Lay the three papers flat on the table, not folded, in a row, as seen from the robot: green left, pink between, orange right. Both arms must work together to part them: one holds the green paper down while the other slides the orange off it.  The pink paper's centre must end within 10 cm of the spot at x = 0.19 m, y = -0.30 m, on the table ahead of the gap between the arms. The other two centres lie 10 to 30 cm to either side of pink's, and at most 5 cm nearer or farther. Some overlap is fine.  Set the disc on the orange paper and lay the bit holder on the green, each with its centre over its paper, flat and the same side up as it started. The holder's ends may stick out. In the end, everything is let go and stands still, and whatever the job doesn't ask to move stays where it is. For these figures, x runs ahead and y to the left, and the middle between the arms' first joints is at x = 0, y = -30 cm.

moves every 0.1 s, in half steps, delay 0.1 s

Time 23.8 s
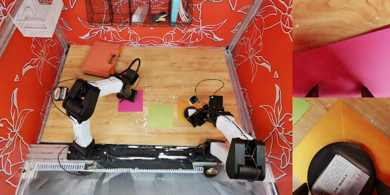C560 R564727355469586541581501559084 L473730385505597522596501473057

R500514496 L529514581492514503500
R500514496 L543514572491510501500
R500512496 L552516564491508501500
R500512496 L565516544489504502500
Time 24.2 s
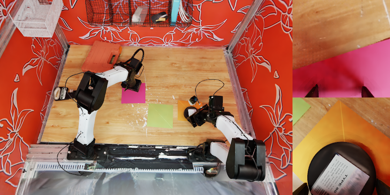C560 R564727355469586541581501559084 L479730402506597524595502470057

R500512496 L578516527489500502500
R500514496 L555516501489498502500
R500514496 L534518479488500503500
R500512496 L507520470488498503500
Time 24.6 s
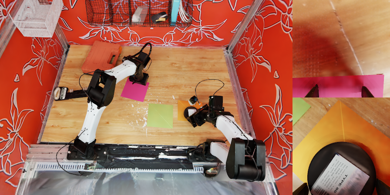C560 R564727355469586541581501559084 L489730411507597524595501469057

R500512496 L502518480489498502500
R500512496 L500516486493498500500
R500512496 L501516487493498500500
R500512496 L503516489493500500500
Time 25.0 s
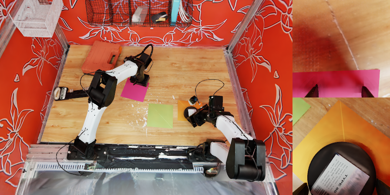C560 R564727355469586541581501559084 L489730409506597521595501469057

R500512496 L503514489
R500514496 L501514490
R500514496 L501512490
R500512496 L499512491
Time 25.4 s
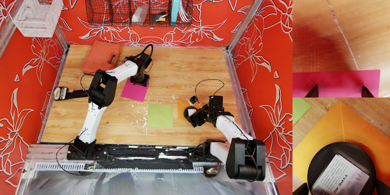C560 R564727355469586541581501559084 L489731409505598521595501470057

R500512496 L500512493
R500512496 L500512493
R500512496 L514512496496498500500
R500512496 L527512497
R500512496 L523512500
R500512496 L520512497
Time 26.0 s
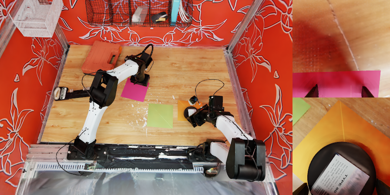C560 R564727355469586541581501559084 L490731409504598519596501471057

R500512496 L517512497
R500512496 L517512497
R500512496 L517512497
R500512496 L517512497
R500512496 L517512497
R500512496 L517512497
R500506496500498500514 L516488499507502496500
